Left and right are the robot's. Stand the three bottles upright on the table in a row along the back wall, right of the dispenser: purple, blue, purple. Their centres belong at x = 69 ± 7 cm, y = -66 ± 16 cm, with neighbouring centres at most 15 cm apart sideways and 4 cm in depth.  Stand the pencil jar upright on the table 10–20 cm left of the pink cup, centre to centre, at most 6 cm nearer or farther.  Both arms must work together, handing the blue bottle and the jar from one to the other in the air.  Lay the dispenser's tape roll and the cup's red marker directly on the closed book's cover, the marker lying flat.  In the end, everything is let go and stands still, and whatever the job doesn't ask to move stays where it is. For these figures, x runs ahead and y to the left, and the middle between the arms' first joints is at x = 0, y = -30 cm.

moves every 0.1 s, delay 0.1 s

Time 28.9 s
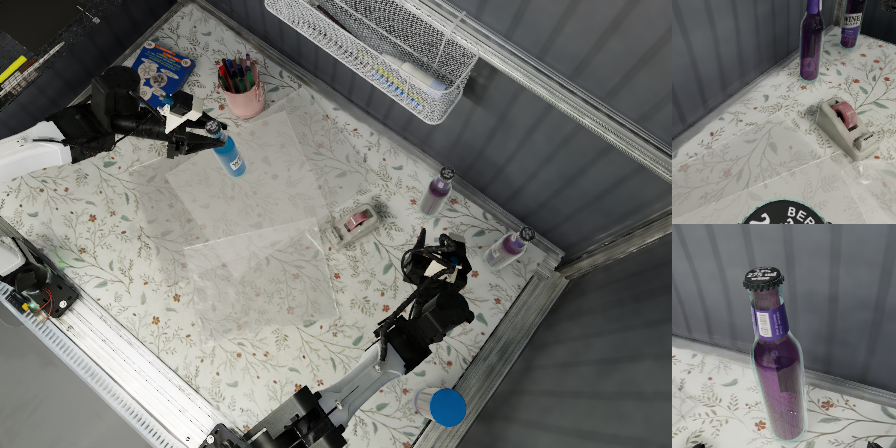C573 R551733317521523595597510476064 L454723359593536492491501400030

R440493503506479498505 L526499457496521503490
R440494502505478498505 L524497458496521503490
R440494501505478498505 L523497458496520503490
R439494500505479498500 L521498459496520503490
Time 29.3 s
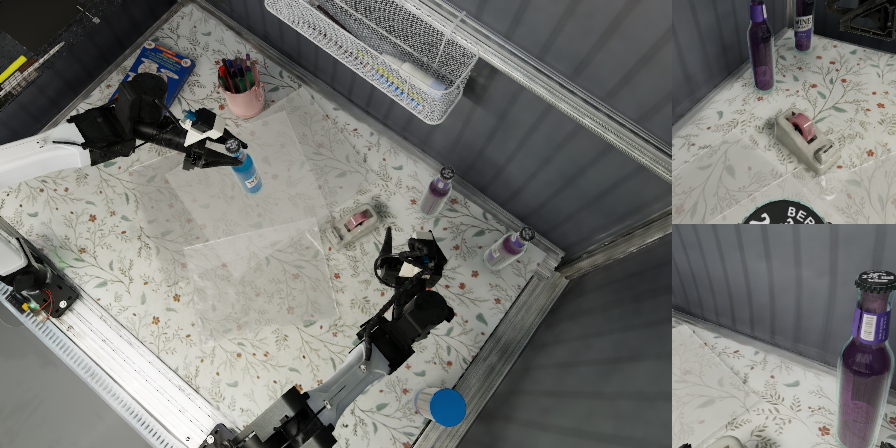C573 R536732318504517598599510495074 L463723349590536478475501403030

R454495498504484498500 L512500468496515503490
R454496498504484499505 L507502473495513504490
R453497498504484499505 L504502477495512504490
R444499498504481499500 L507501477496512504490
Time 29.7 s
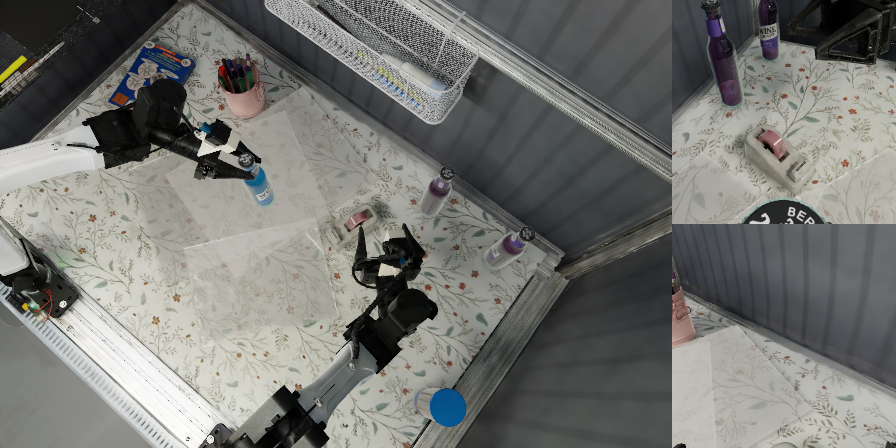C573 R523731319489513599599508510078 L469722341588536468465502406030

R455498498503485500500 L505500478496511503490
R455497497503485499505 L501500480496510503490
R454498495503484500505 L496501484495508503490
R446499495503482500500 L496501487495507503490
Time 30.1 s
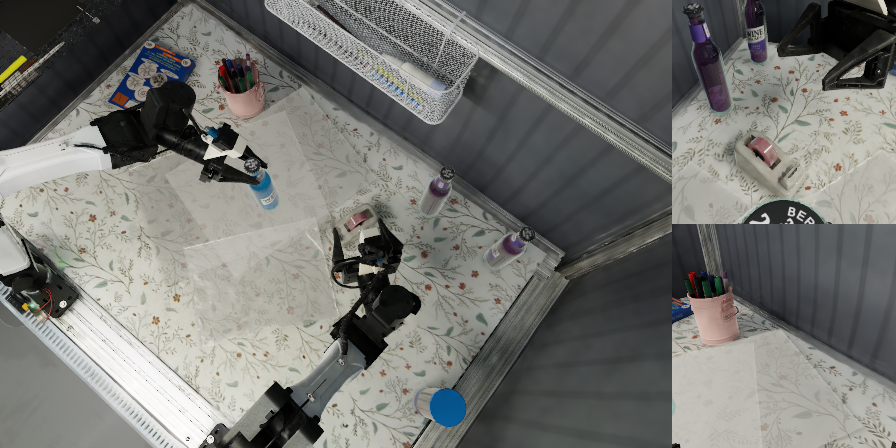C573 R511731320476509597597506524082 L471722339586536465461502408030

R456499496502485501500 L496500488495506503490
R456499495502485501505 L496500488495506503490
R454499495503485501505 L497501489496506503490
R447501494503483501500 L497501492497504503490
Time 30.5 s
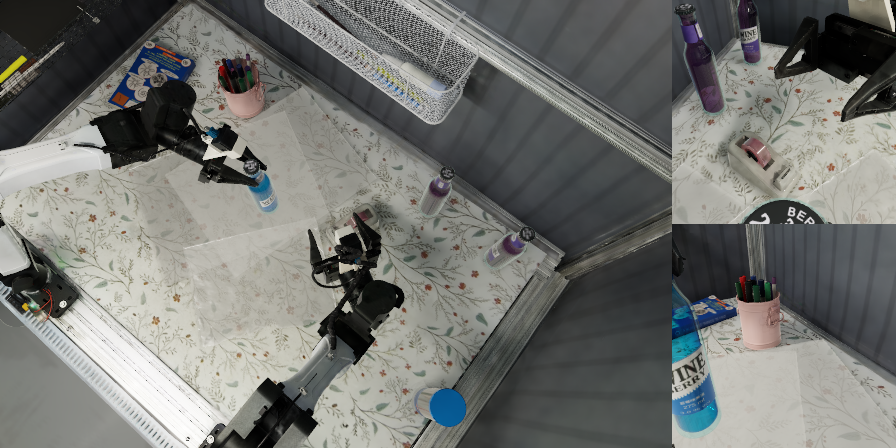C573 R499730321462506592593503537087 L471722338585536462459500409030

R455501495502485501500 L498503494498503503490
R460500498501487501500 L498504496498501502490
R465502500500490502500 L499504498
R466504502499491502500 L500502500
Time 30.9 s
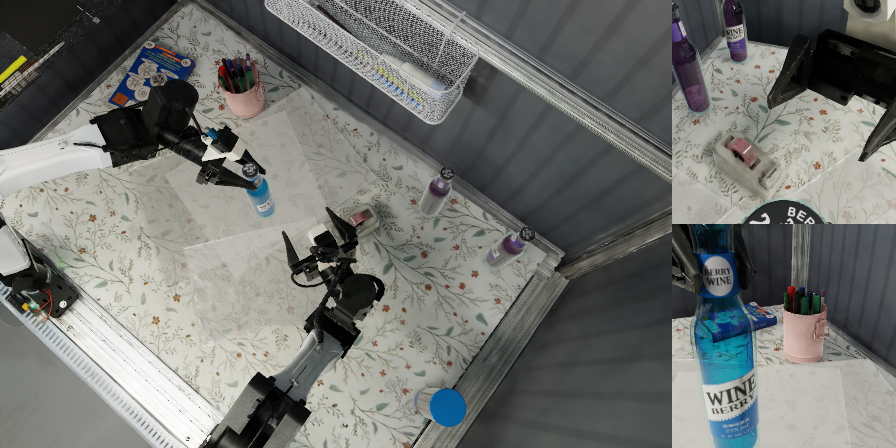C573 R487729322450503587587500550088 L470722336583537458456498410030

R467506502498491503500 L500502500
R474509501497493503500 L500502501
R484511499496495503500 L500502500
R487512501496497503500 L500502500
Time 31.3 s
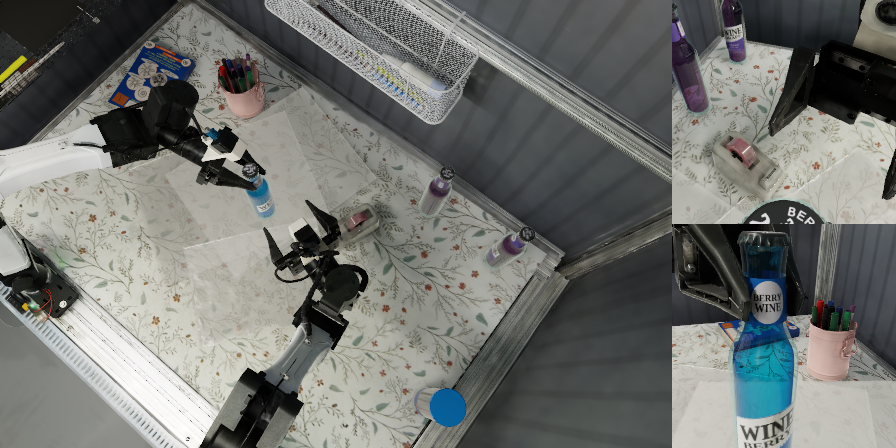C573 R479727323444501583583497556088 L470722336583537458456498410030

R489513503495498504500 L500502501
R488513505495498504500 L500502501
R490514506495499504500 L500502501
R492513507495499503500 L500502501
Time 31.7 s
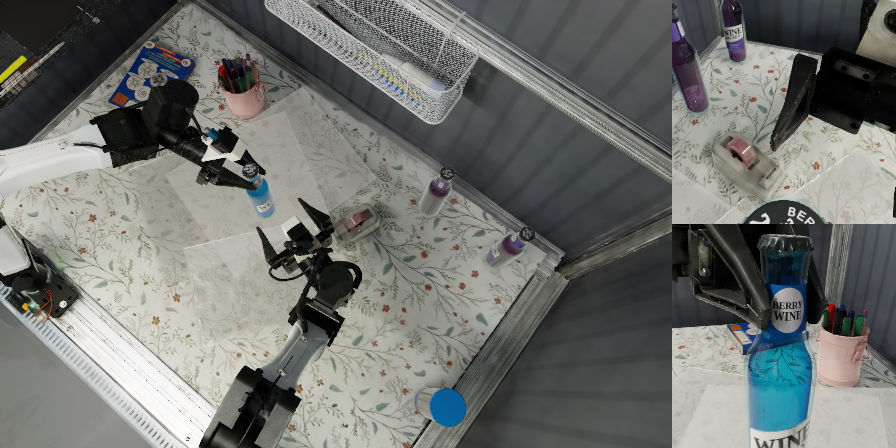C573 R475728324442500581581497558088 L470722335583537458456497410030

R493511508495500503500
R495510507495500503500
R496511505495501503500
R498513503494501503500
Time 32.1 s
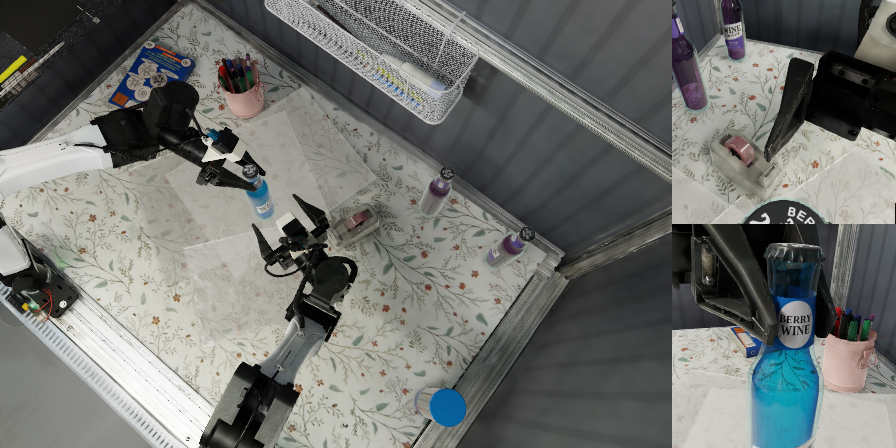C573 R473727326440500580580497559088 L470722335583537458456497410030

R499514502494501503500
R499514502494501503500
R499514502494501503500
R499513501495500503500
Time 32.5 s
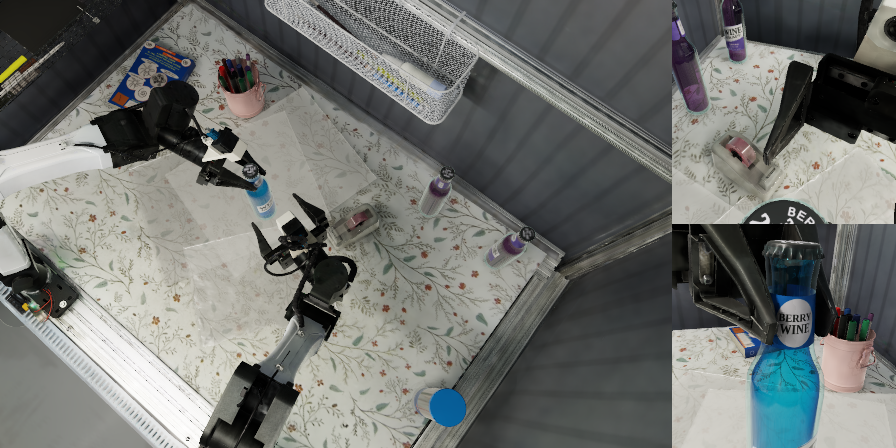C573 R473728326441500581581497559088 L470722336583537458456497410030

R499510500496500502500
R499506500497500502500
R499503499
R499502499
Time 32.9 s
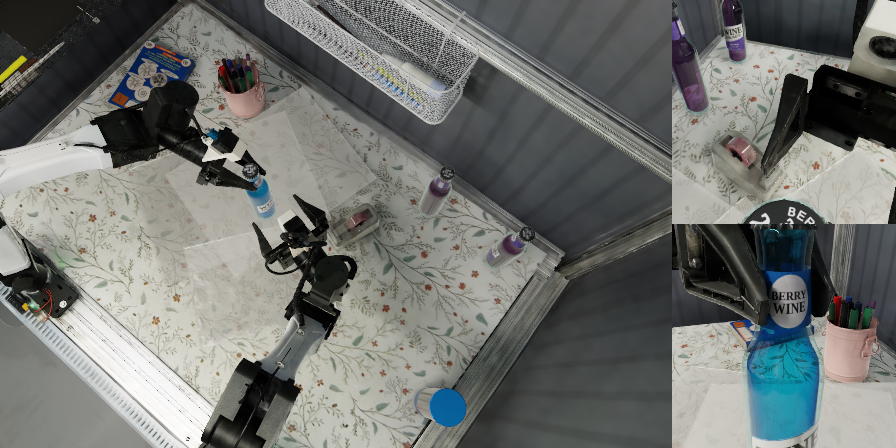C573 R473730327441502581581501559088 L470722336583537458456497410030

hold
hold
hold
hold
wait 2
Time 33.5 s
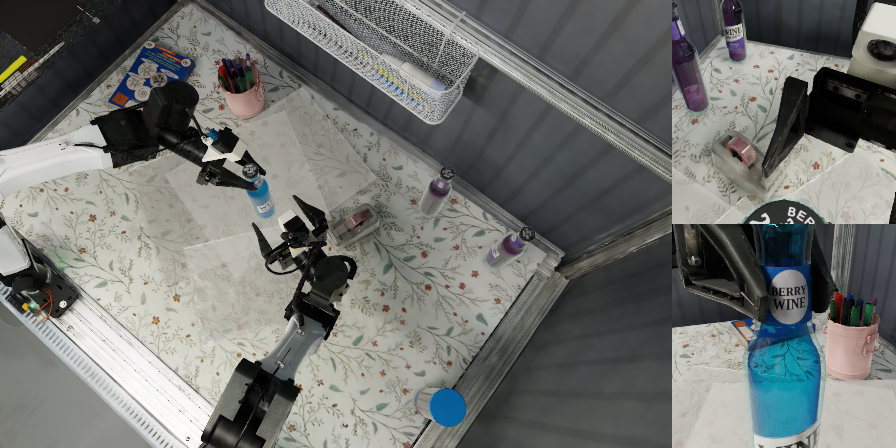C573 R473731327441502581581502559088 L470722336583537458456497410030

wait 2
R493499509
R487499518
R483499525501500499495
R486496527502501499495
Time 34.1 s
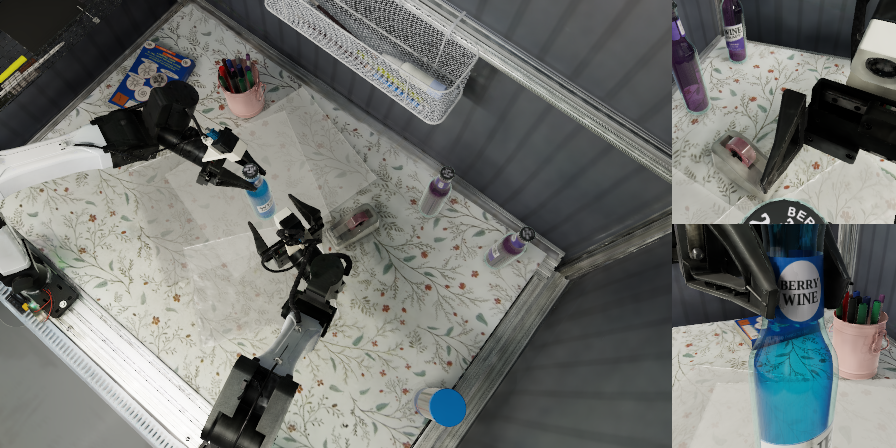C573 R470732329440503580580503560087 L470722336583537458456497410030

R492494524502502499500
R496494520501503499500
R500495514
R499495513
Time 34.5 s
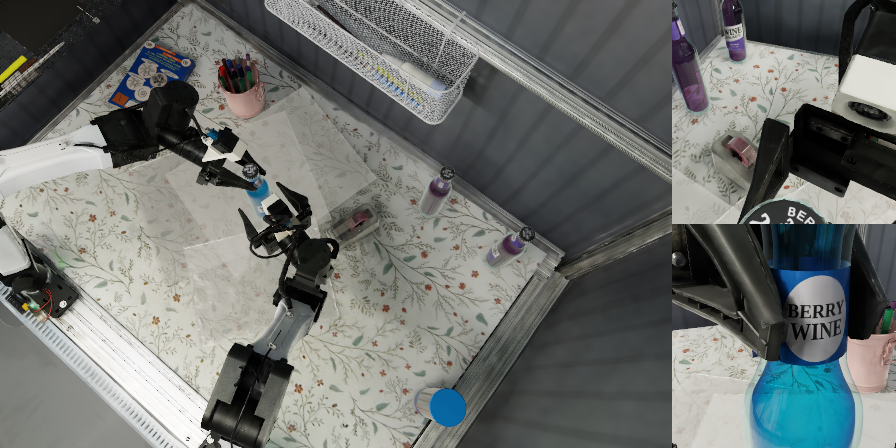C573 R465732335440503580580503560084 L470722336583537458456497410030

R499496512
R498496513
R497496513
R498495513
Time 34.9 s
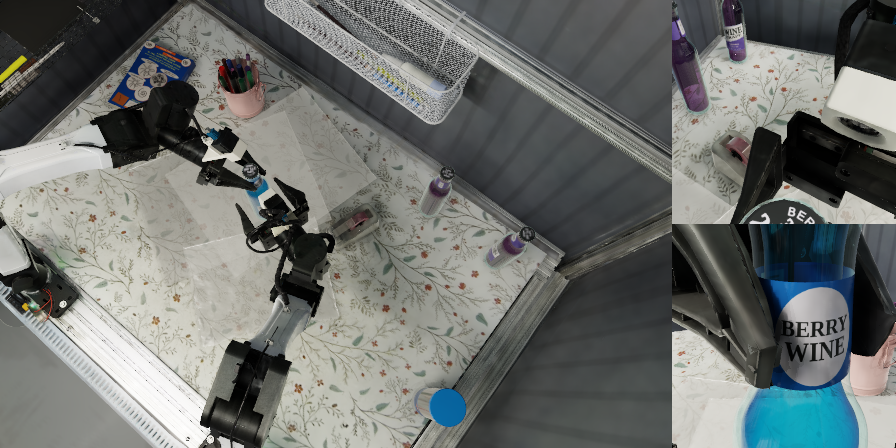C573 R464732337440503580580503560084 L470722336583537458456497410030

R498495513
R499495510
R501495508
R502495506
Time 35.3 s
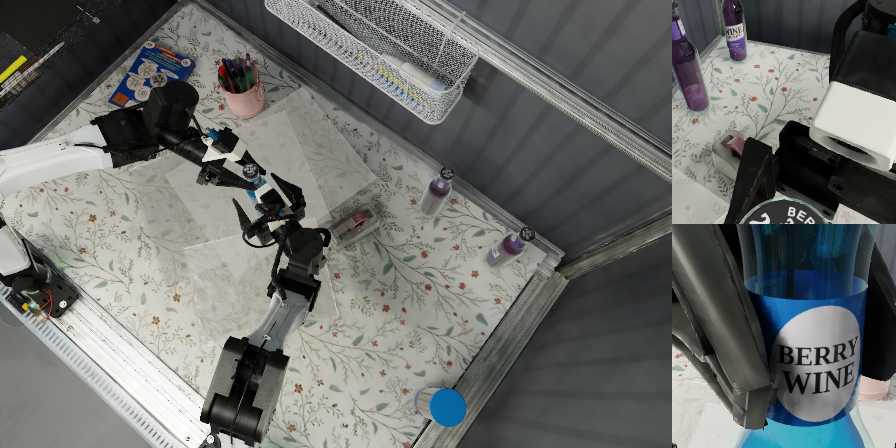C573 R462732339440503580580503559084 L470722336583537458456497410030

R503495505
R503495505
R502495505
R502496504
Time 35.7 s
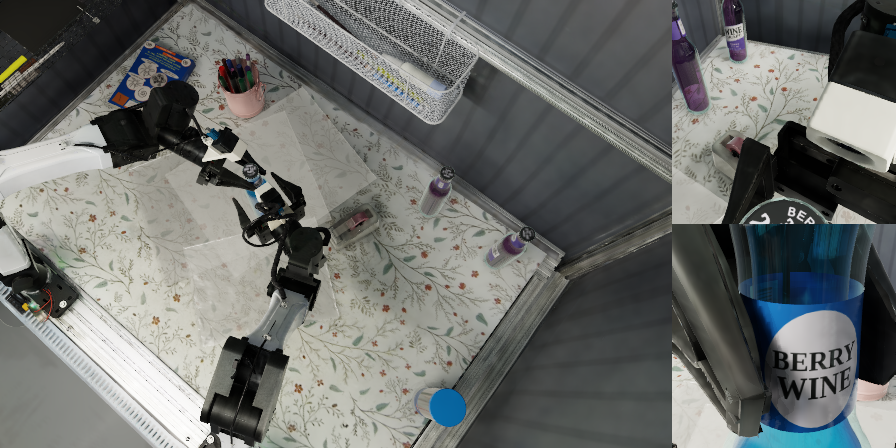C573 R462732340441503581581503559084 L470722336583537458456497410030

R501498502501500500460
R501500501500500500460
R500501500500500500460
R501500500500500500460
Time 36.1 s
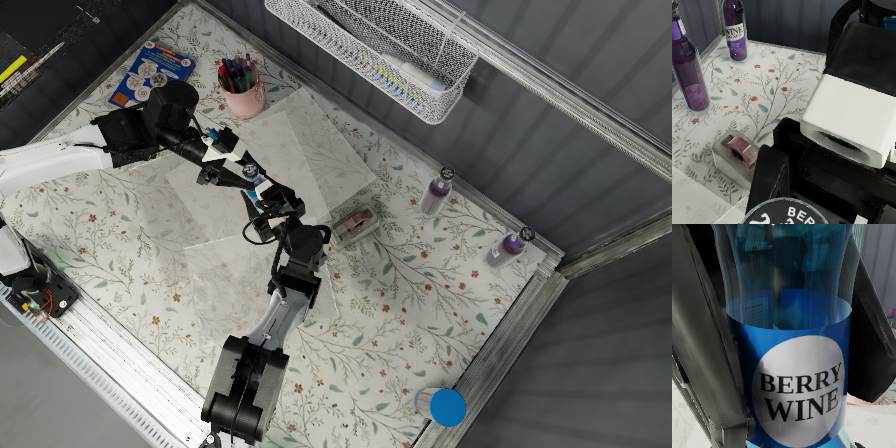C573 R463731341441503581581502559049 L470722336583537459456497410030

R501500500500500500460
R501500500500500500460
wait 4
L500500499500501500540
L500500499500501500540
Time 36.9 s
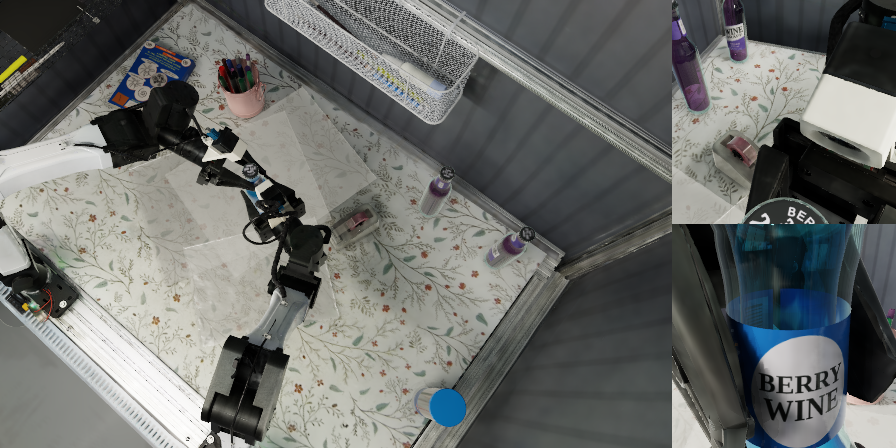C573 R463732341441503581581502559049 L470722336583537459456498410033

L499501499500500501540
R499485499506500498490 L497506499498500504526
R499473498510500497490 L496508499498500505521
R499472498511500496490 L497508499498500505510
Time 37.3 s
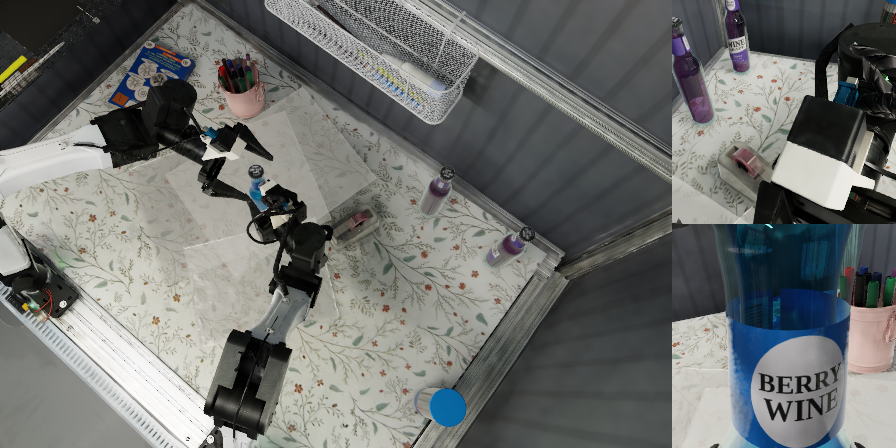C573 R463739342442509581581510557049 L471720336584534458456500410088

R499473498511500496490 L497508499498500505500
R498475498510499497490 L498508499499500504500
R499478498508500497490 L498507500
R509483491506500498490 L489502505
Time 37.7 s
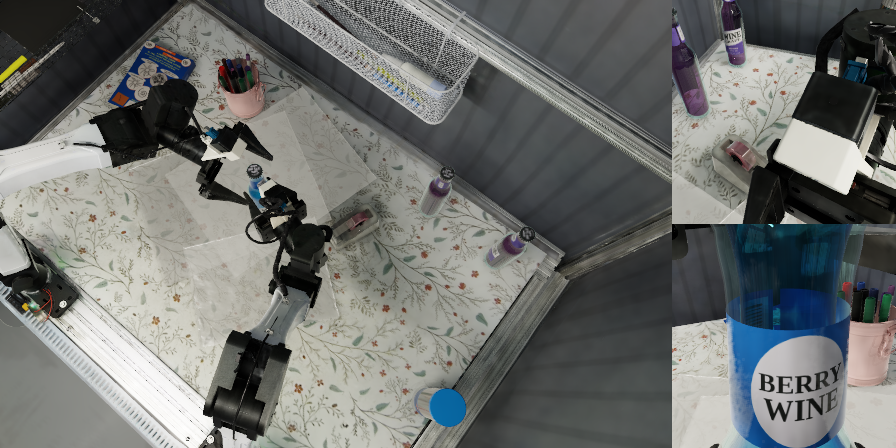C573 R463735342442505581581506558049 L470721335583536458456498410092

R519490484503501499490 L480497510500499500500
R528495478500504500490 L475496514500494500500
R537498476498508501490 L473495518500489501500
R538498476498509501490 L476496518499486501500
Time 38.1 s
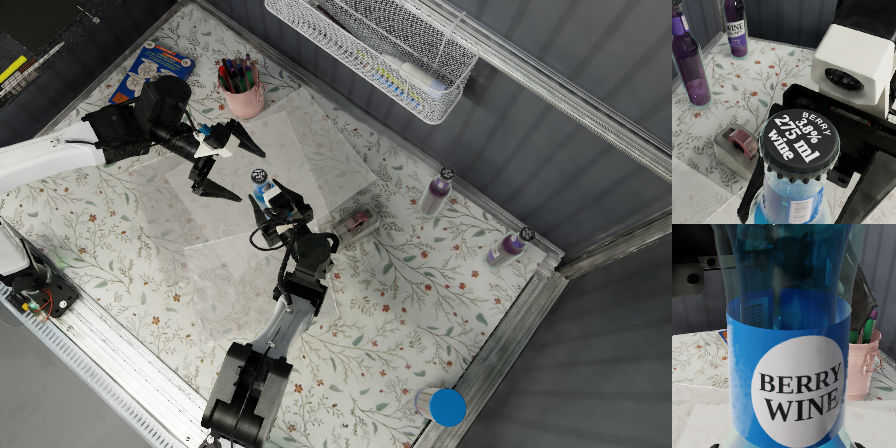C573 R469730337445502583583501555049 L466721338583538459457497410092

R536495477498510501490 L485500519499484502500
R535494479498511501490 L491505521499481502500
R535495479498512501490 L495507523499480502500
R526500486497510502490 L497505519500483501500
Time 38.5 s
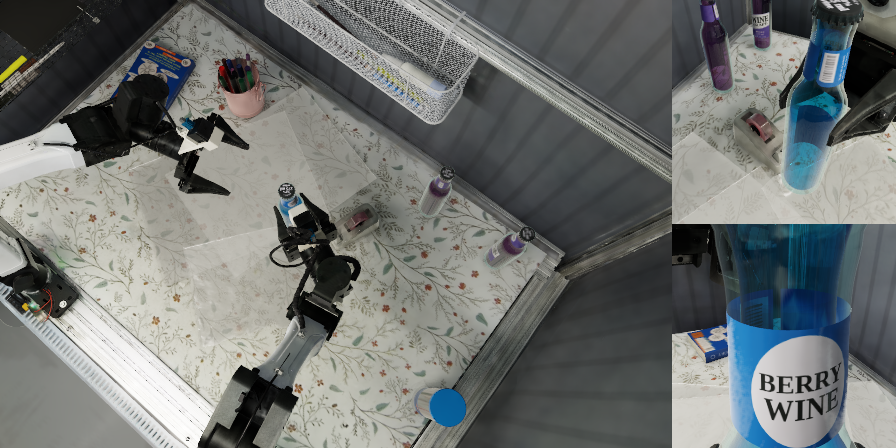C573 R481725329455500589589499545049 L460721341587539469468495405092

R528503487496511503490 L498502519500483501500
R533505487495513504490 L498500519501482500500
R539505484495515504490 L498501520500480500500
R532506488495512504490 L498501517500483500500
